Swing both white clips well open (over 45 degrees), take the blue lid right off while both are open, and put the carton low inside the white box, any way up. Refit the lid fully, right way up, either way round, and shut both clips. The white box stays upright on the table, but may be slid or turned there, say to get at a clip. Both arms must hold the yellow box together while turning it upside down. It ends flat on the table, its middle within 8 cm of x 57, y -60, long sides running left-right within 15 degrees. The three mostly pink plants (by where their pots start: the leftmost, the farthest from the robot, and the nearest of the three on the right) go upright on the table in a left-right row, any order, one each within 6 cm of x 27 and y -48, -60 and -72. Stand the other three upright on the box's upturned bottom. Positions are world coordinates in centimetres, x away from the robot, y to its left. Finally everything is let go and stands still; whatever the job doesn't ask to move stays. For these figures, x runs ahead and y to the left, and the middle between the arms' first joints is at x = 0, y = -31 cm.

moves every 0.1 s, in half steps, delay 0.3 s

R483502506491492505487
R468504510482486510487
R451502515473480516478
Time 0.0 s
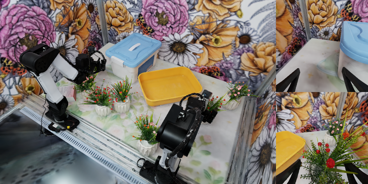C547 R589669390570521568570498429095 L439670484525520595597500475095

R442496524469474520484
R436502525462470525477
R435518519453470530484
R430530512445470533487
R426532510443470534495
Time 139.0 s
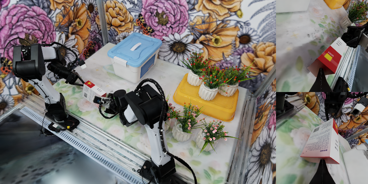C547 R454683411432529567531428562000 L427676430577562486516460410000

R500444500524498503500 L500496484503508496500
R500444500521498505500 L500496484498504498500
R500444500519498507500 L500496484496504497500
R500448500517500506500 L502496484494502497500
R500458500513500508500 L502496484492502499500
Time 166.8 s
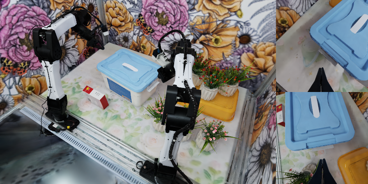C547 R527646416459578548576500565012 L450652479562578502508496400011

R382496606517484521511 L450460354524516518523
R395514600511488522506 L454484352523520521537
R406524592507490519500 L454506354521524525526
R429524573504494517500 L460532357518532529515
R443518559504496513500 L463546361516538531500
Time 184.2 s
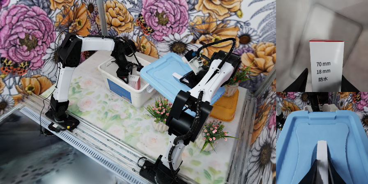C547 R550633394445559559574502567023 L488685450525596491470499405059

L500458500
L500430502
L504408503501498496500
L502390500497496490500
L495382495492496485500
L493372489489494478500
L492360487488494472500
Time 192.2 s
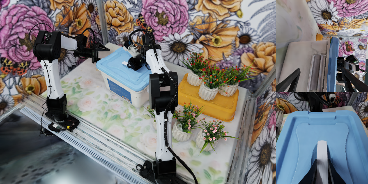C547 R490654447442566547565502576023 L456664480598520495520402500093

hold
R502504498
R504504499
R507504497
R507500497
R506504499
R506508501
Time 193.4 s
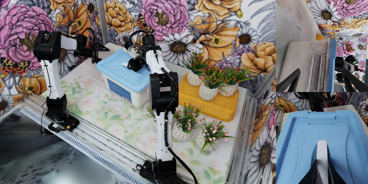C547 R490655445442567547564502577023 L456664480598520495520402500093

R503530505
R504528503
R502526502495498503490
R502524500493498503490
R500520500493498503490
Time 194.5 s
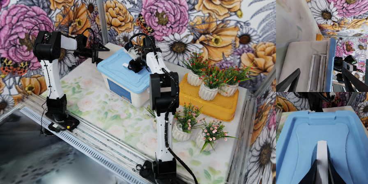C547 R491656446442566549564500577023 L456664480598520496520402500093

R498518502
R498518502
R498518500
R498518500
R498516500
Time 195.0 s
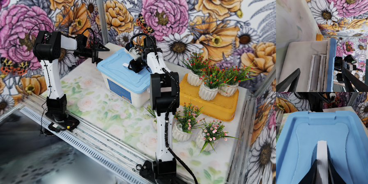C547 R491656446441565548564501577023 L456664480598520496520402500093

R500516500
R500516500
R500508498
R500508498
R500504500
R500498502500500502490
R500498502500500502520
R500498502500500500520
R498498500500500500517
hold
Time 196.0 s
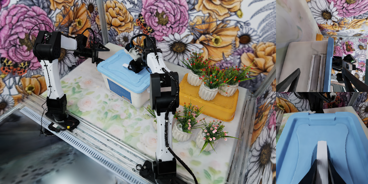C547 R490657446440564548564501577024 L456664480598520496520402500093

R506500499
R506500499
R506480499 L509500491
R504458499 L519500482
R507434497498504500500 L529500470498498500500
R507410495500506502500 L536498457
R518402474496518516512 L531486464
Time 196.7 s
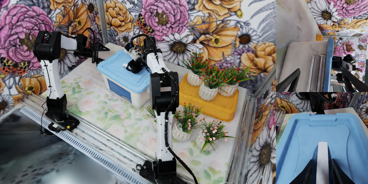C547 R490657446439564547563503578042 L457664480598520496520402500093

R531408456488532529512 L525478477508496497500
R553414429479548548521 L518482484508496497500
R570390419483560560515 L516488484506496499500
R580370422492568570522 L514486484
R580366433500570573515 L512482486
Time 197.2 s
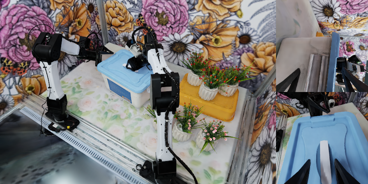C547 R493654440441567544571518568060 L463665474598520495520402503093

R579384441503568577518 L508474487
R583404445501564579510 L504470488
R585422454501562581508 L499470490
R586428462503560581500 L495472493
R581440473504554583500 L493470495
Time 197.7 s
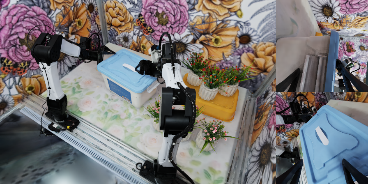C547 R512646423443553563579557523091 L465664473598520496520402503094

R575448482504550583500 L490466499
R563458499503542581500 L488464498505502497500
R553464510501536577500 L486462500507504497500
R536472519505524563500 L484460500508504497500
R527490526507518553500 L484456502509504495500
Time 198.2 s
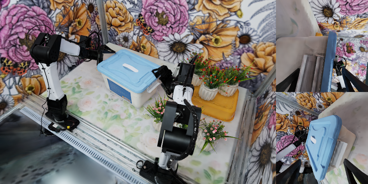C547 R529652416452537579542589484094 L465663474598521497522402505094

R511510524509510534500 L486452500509506493500
R499516518516506518500 L486448498509506493500
R496502516521502505500 L491442495509508493500
R496490516525500497500 L495440489509508493500
R500468516527500494500 L501444482507508493500
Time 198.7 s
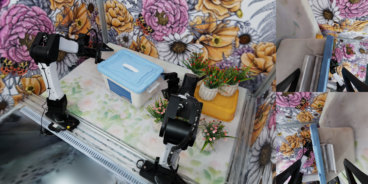C547 R534664418453530583507595470094 L462660477597523499523403505094

R498454514525500492500 L501448478505508493500
R498448512523500493500 L508452473505506495500
R499450510521500493500 L512454471505506495500
R501452508519500493500 L510458475505504495500
R501456506519500495500 L510464475505506495500
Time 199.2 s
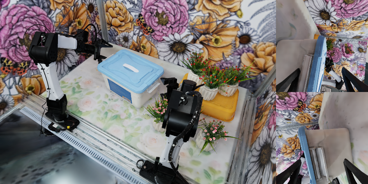C547 R533668419453527584505596472094 L462655477597522499522403504094

R499460506515500494500 L507470477505506495500
R499466504513500496500 L507474477505506495500
R500474502508500497500 L507476477503506494500
R502478500507500497500 L507476477505506495500
R502488500 L505480479503506494500
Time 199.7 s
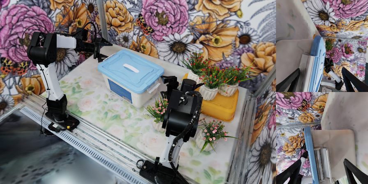C547 R533665420453523585506597477094 L462653477597522500522403503094

R502494500 L502490484501506496500
L501502490496504497500
L501506492
L501506494
L501506496
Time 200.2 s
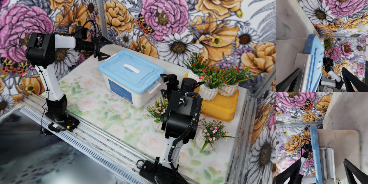C547 R533663420453521586507598480094 L463649475598521499521402500094

L500504498
L500504498
L500504500
L500506500
L500506500
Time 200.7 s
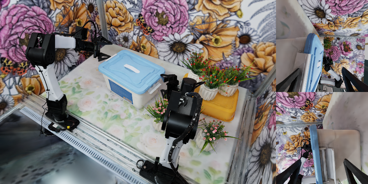C547 R533663420453521586507598480094 L463649474598520498520402500094

L500506500
L500504500
L500504500
L500504502
L500504502
L500504502
L500504502
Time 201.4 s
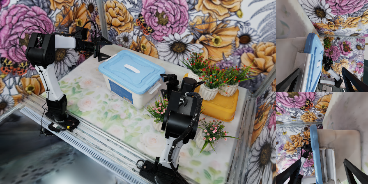C547 R533663421453521586508598480094 L463649474598520497520402501094

L500504502
R491502509 L490498511
R479504517 L481494520
R470508526 L467484530
R463512533 L458472540
R471518534 L451460546508498499500
R481524532495506503500 L449456543510498499500
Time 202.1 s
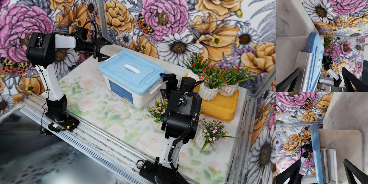C547 R530661422452521585509598481094 L462649474598520495520402504094

R486516528497506504500 L457462532508500501500
R486514528497506504500 L464470523
R488508525500506502500 L474484514
R489504523 L481494507
R492498517 L485498506
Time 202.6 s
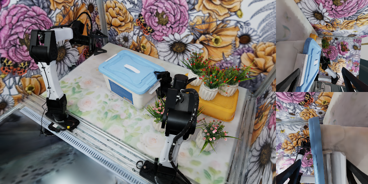C547 R525662426452521585509598481094 L455642482598519495519402502094

R492490515 L486496510506496501500
R495484509 L488494514508496499500
R499480506 L488494516508496499500
R502476502 L490494515508496499500
R504472499 L494494511508498501500
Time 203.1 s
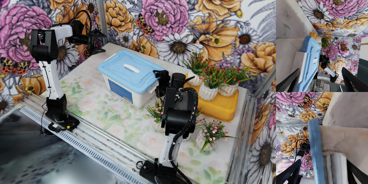C547 R524663428454523586509597479094 L454642481598520494520402504094

R509468495 L499494508506500501500
R509464493506498503500 L499496504
R511460493508498501500
R511454492510496501500 L500506498
R509448493512496502500 L500506500
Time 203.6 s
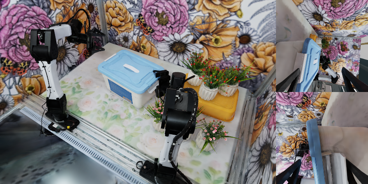C547 R525663427454525585508597476094 L453640483598519496519402500094

R509444493512496500500 L500504500
R505438495512494500500
R500434498514494500500
R494438501512494500500
R492452503508494501500
